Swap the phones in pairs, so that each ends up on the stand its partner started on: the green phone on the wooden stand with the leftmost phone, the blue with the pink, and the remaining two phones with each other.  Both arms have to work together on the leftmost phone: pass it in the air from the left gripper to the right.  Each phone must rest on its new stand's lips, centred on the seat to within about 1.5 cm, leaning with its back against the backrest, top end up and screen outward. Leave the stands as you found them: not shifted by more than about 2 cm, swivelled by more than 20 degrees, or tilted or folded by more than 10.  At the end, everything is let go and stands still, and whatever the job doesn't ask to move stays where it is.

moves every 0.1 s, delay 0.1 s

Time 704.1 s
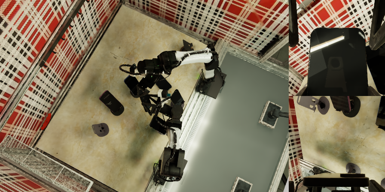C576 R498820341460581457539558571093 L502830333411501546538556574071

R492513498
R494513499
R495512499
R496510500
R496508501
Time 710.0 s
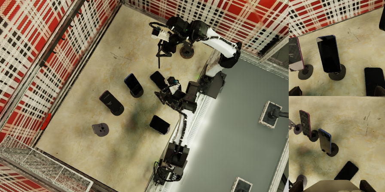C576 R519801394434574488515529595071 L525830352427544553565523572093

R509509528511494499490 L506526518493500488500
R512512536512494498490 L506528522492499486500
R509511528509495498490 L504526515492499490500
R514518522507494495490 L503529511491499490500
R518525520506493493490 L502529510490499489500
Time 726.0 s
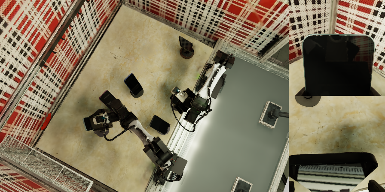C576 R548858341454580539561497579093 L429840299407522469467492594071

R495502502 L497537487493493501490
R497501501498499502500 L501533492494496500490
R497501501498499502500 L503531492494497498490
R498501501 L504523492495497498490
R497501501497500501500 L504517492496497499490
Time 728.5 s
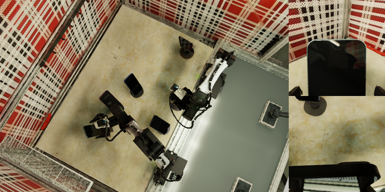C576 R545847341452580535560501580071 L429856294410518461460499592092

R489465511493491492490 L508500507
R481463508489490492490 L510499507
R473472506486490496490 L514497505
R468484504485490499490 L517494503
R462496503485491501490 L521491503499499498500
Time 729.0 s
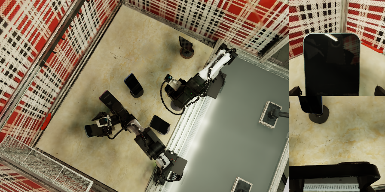C576 R536836349457587525557505582071 L432857297409519463462499592093

R470497495487492502490 L517490500
R472507493487492503490 L521490497498499497500
R472515493487493504490 L524489496497500496500
R468524497487495504490 L530487497496501495500
R472511495488497506490 L524490496496501496500
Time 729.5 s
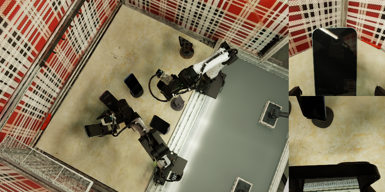C576 R528844355460590516556510582071 L441855299409521464463500593093

R472510492488496507490 L528491491496503493500
R472515493488496506490 L534492487495505490500
R475519496489497505490 L537491486496506489500
R479518500491499503490 L542492487496508487500
R482516498493498502490 L544497485496509485500
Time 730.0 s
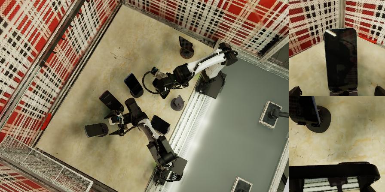C576 R523854360461591511558515580071 L452848298408526469469502595093

R484513497494498502490 L539503484495508485500
R486507493494498502490 L541501483494508485500
R487499491494498504490 L542500482494508485500
R487494489494497505490 L539501483494507486500
R488494489495497504490 L540498481494507486500
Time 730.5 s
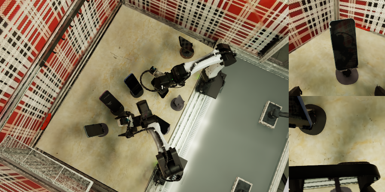C576 R522858361462592510559515580071 L467845296409536480480505598093

R489494490495498504490 L541497479494507485500
R489494490495498504490 L541496480494507486500
R490494491496498504490 L542492478496507486500
R491495493497499503490 L543492477496508485500
R494496496 L545492475495508485500
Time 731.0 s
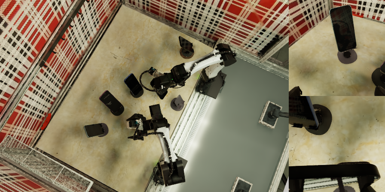C576 R520858359460592507557519580071 L482842293412547491493507600093

R495496497 L546494476496509485500
R497495498 L547496477496509485500
R497495499 L545497477495508485500
R499498500 L544501482495508486500
L544505487496508487500
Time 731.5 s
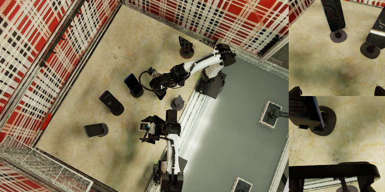C576 R519857358459591505556521580071 L500839292419559508511502599093

L544509490496508487500
L530506488495504490500
L526511492495503491500
L527517496494504492500
L532523501494507493500
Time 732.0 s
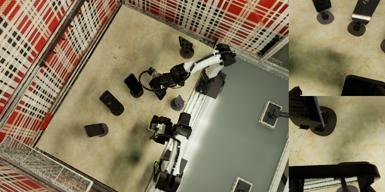C576 R519857358459591505556521580071 L515842295428567519523497597093

L527521500494505494500
L521522498493504495500
L517521496493503496500
L516521495492504496500
L513519494492503497500
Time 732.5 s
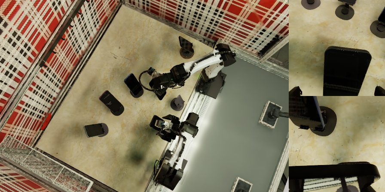C576 R519857358459591505556521580071 L525849299434571525532496595093

L510516493492502498500
L506513491492502499500
L505511489491502500500
L503511488491502500500
L503511488490502501500
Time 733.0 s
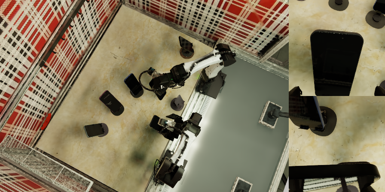C576 R519857358459591505556521580071 L530852301437572528535495594093

L503511488490502501500
L503511488490502501500
L501509487490501501500
L498507486491501501500
L497505485491500502500
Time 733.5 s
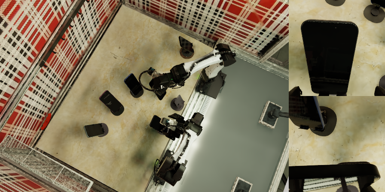C576 R519857358459591505556521580071 L532855302438573528537496593093

L496505485491500502500
L496504485491500502500
L495504485491500502500
L495503486492500502500
L495502488493500502500
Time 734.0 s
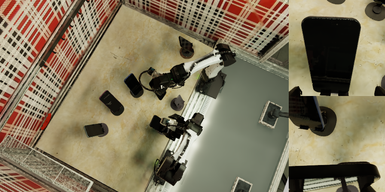C576 R519857359459591505557521580071 L532855301438574526537499593093

L497501492495500501500
L498500496
L499500498
hold
hold
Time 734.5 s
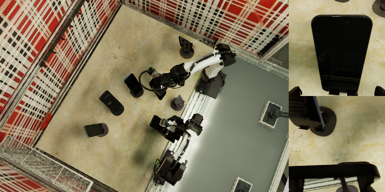C576 R519857359459591506557521580071 L531856298437574522537504593093

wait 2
L495493504501501498500
L491486506501501496500
L486487511502502494500
L485490517503503493500
L488500521504504494500
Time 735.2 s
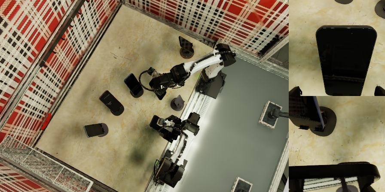C576 R519857359459591506557521580071 L527854298438576520537505593093

L490508523504505495500
L492512519504505497500
L492512515504503498500
L494508512505502498500
L495505510505500498500
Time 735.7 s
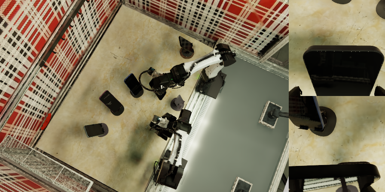C576 R519857359459591506557521580071 L521859302441578520539506592093

L498501509505500498500
L500498509505500498500
L501497508505500499500
L500497507505500499500
L500497507505500499500
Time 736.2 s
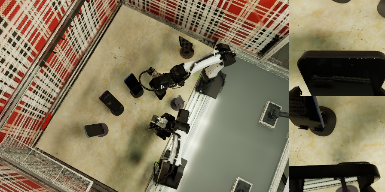C576 R519857359459591506557521580071 L520860302442579520540506592093

L500497507505500499500
L500497506505500499500
L500497504503499499500
L500498502502500500460
L500499501501500500460
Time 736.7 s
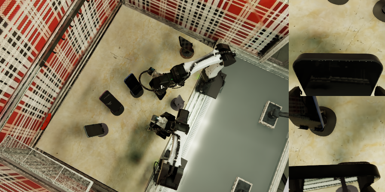C576 R519857359459591506557521580071 L520859303442578523540502592075

L500499501501500500460
L500499501500500500460
L500499501500500500460
L500499501500500500460
L498494503502500501490
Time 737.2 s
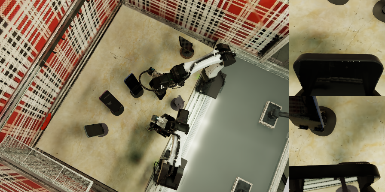C576 R519857359459591506557520580071 L520859303442578523540502592072

L495489504
L492478505
L490468505501500502490
L487457504499504500490
L484454500497507498490
L487464496496508498490
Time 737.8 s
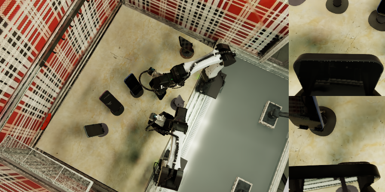C576 R519857359459591506557520580071 L516849305443579525540500592072

R501495493 L483469495498510496490
R501490487501499501490 L480473495500512494490
R501487484 L477473497502511493490
R499478475501498504490 L474475502506512494490
R498471471501499505490 L471481507509513495490
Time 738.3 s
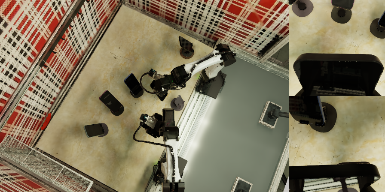C576 R521855355459591506555519581071 L506839301450582527545497589072

R498472472501500504490 L473487509509511496490
R501472472503501503490 L472491509510511497490
R504474473504502502490 L470497509509511498490
R506476474505502501490 L469498509510510499490
R512477473505500499490 L468498508510509500490
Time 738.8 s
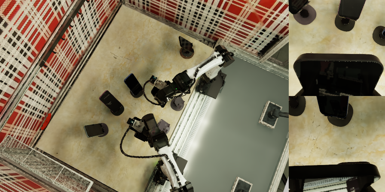C576 R521847343456589507552519583071 L493839297456584531546491589072

R518478474506500497490 L468496508511509501490
R521481476507499496490 L468496508511508501490
R525486474508498494490 L470498507509506501490
R527490475509497493490 L474499506507504501490
R527493475510497493490 L476499505507502502490
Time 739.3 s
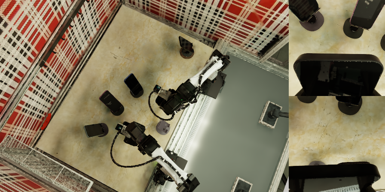C576 R528840329458590509548513587071 L480842292460585535545485588072

R524494477510497493490 L483496508507502503490
R520495481509498494490 L489493512507503503490
R516495485508498496490 L493491515506503504490
R514496490508498497490 L493490514506503504490
R510496496506499498490 L492490513506502504490
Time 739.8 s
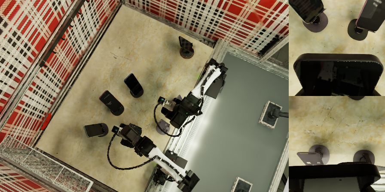C576 R536838317465593514542503590071 L477844290461585535544484588072

R506496497505499499490 L492490513506502504490
R504496496504499499490 L493490512506502504490
R503496494504499500490 L495491509504502503490
R503497492503498500490 L496493506503501502490
R503498494503498500490 L498495503
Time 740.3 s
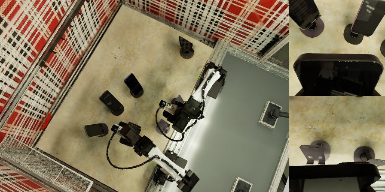C576 R537837313466593515541501591071 L476843293460583539546481587072

R503498494503498500490 L498496502
R502497494503499500490 L499496501
R502497496503499500490 L499496501
R502498500503499500490 L500497500
R502498503503500500490
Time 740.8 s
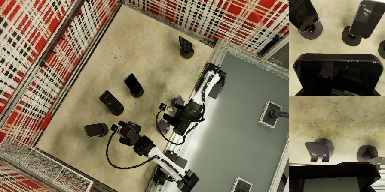C576 R537837311465593514540501592071 L475841294459582540546481586072

R503498503503500500490
R502498503503500500490
R502498503503500500490
R501498502
hold
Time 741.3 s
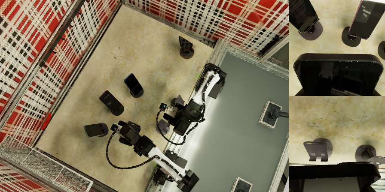C576 R538837311466593516540499592071 L475841294459582540546481586072

hold
hold
hold
hold
hold
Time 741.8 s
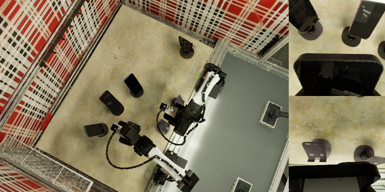C576 R538837312465592517540498592071 L475841294459582540546481587072

R489504497500500501490
R478508494501501502490
R466514491501502503490
R458517490501503504490
R459515492500503505490
R461516490499502506490
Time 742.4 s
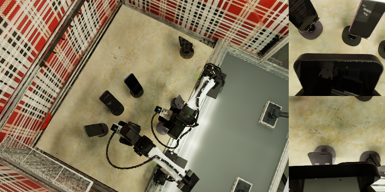C576 R529842309465591520542497590071 L475842293459582540546481587072

R462518487498501506490
R471513489498501505490
R480517490498500504490
R489519494498500503490
R495519498499500502490
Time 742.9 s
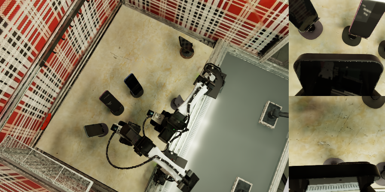C576 R519850305461590521545498589071 L475842293459582540546481587072

R499519502501500500490
R498509502
R497502502
R497500502
R497499503
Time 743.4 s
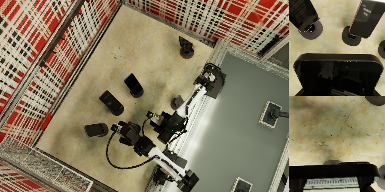C576 R520855305462590523545496589071 L475842293459582540546481587072

R498499503
R498499503
R500504502
R502507499
R505506498
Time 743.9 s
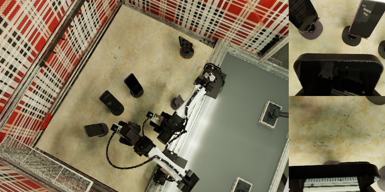C576 R520858306463590524545495589071 L475842293459582540546481587072

R505502496497500502490
R504497495496500503490
R503497495497500502490
R503498495
R503498495
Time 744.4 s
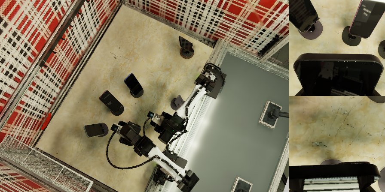C576 R521860306462589523545496589071 L475842293459582540546481587072

R503498497498500500524
R503498497498500500524
R503498497498500500522
R503498498
R502498500
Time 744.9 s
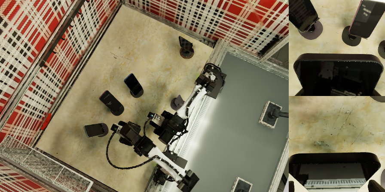C576 R521860305461589522545497589093 L475842293459582540546481587072

R501498500
R505495499
R508491497
R516481495
R521470494501499499500
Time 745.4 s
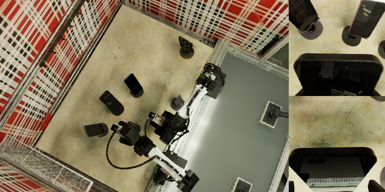C576 R523858304461589522545498589093 L475842293459582540546481587072

R513463505500500500500
R504461520501500501500
R497467529
R486472535502502502500
R478478537502502503500
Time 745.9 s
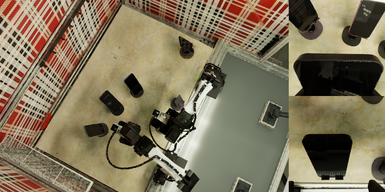C576 R525844307459589519545502589093 L475842293459582540546481587072

R474482539503502504500
R480489530504501503500
R477495527504502504500 L507498499
R473500529504503504500 L514495497499501500490
R469502533504504504500 L520494495
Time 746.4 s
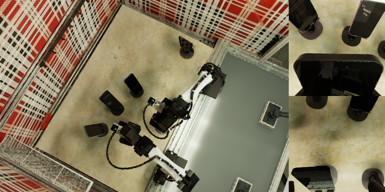C576 R518839319457587522550503587093 L476841293459582540546480586072

R473500528504504503500 L517497495
R473499529504504504500 L522497492497500499490
R474502531504504503500 L528497490495499499490
R472505535504505503500 L536495489495498499490
R476504530504504503500 L528496489495497499490
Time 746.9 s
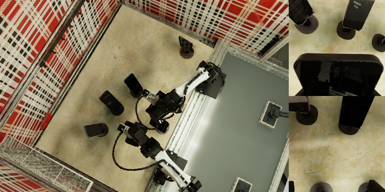C576 R509841332457586529557501582093 L487837292460581542550481584072

R476503531504505503500 L526497490495494499490
R477503532504505503500 L527498492495492499490
R477503533504505502500 L528496495496492500490
R479505534504505501500 L529495500498492502490
R482504532504505501500 L528496505499490503490
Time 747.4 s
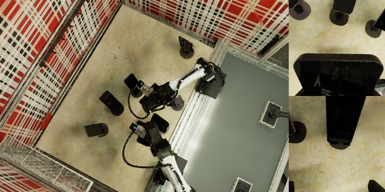C576 R502843344459584534563500577093 L500836293461583540551483584072

R487505522504503500500 L520498505499491503490
R491504513503501500500 L519498506499491503490
R493503506 L519498507499491503490
R494503503 L524499510498494504490
R495503503 L526499511498495504490
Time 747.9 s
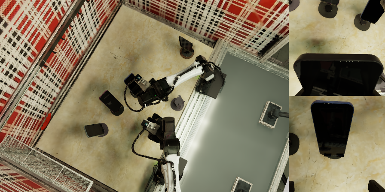C576 R499843351460584537567499574093 L516834299462582542552481583072

R495503503 L526498509497494505490
R495503503 L528497510497495505490
R496503502 L517497505497494505490
R497503501 L516497503497494506490
R498504501 L519497503496496507490
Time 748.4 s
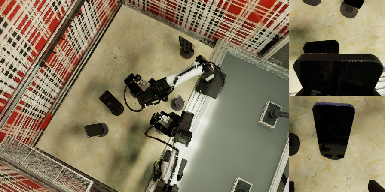C576 R499843351459583537566499575093 L530834305464584541553482583072

R498504500 L527497507496499508490
R499504500 L518499504496498507490
R499504500 L517499503496498508490
R499504500 L519498503496498509490
R499503500 L527497506496500510490
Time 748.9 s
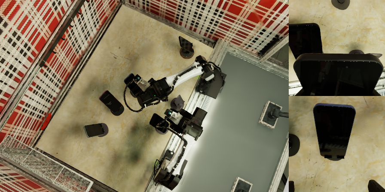C576 R498843351459583538566498575093 L543833309464584540555484582072

L518499503496499509490
L513499501496499510490
L510498500497499510490
L513497502497500511490
L512500502496501511490
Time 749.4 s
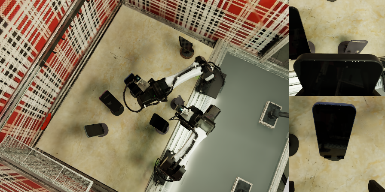C576 R498844351460583538566497575093 L558832313465584541557485581072

L502500499496500511490
L498500498497500511490
L496499498497500511490
L498500499497501510490
L497501500497501510490
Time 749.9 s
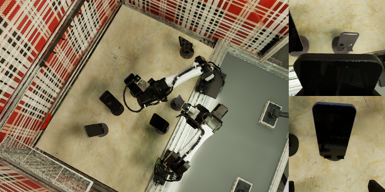C576 R498844351460583538566497575093 L564832315465585541558485580072

L496501499497501511490
L497500499498501510490
L498501499498501510490
L495501499497501511490
L492501498497500511490
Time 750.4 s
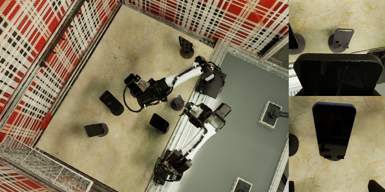C576 R498844351460583538566497575093 L567832316466585542559485579072

L489501497497500511490
L487501496497500511490
L487501496497500511490
L488501496498500511490
L489501496498500509490
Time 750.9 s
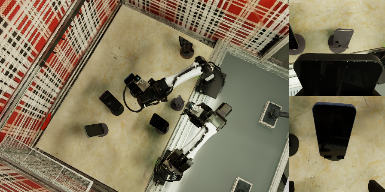C576 R498844351460583538566497575093 L567832316463584541559487579072

L492501497498500506490
L494500498498500504490
L496501499
hold
hold
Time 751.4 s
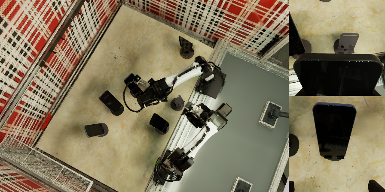C576 R498844351460583538566497575093 L565832315458582539560492579072

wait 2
L495503510502500503490
L489506519503499507490
L483510532506499511490
L479513540507499515490
L478513542508500516490
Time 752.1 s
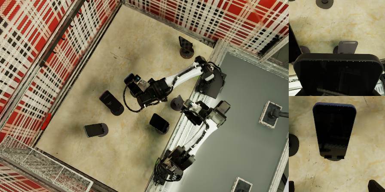C576 R498844351460583538566497575093 L560834322451577541559494580072

L479512544510500516490
L480511544511500516490
L482509542511500516490
L483514539510499514490
L483519537509499513490
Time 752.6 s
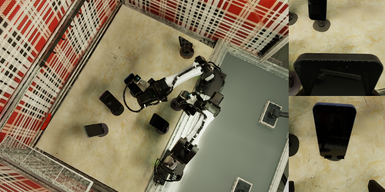C576 R498844351460583538566497575093 L553839336437562547559498581072

L486526526506499509490
L491529517504499506490
L495525508502500504490
L496519504501500503490
L496511502
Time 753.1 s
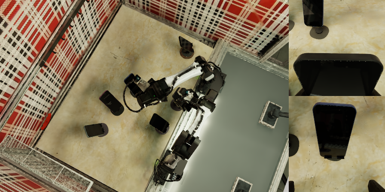C576 R498844351460583538566497575093 L550849342433557547558501582072

L496505502
L496503502
L496502502
L496503501
L496503501
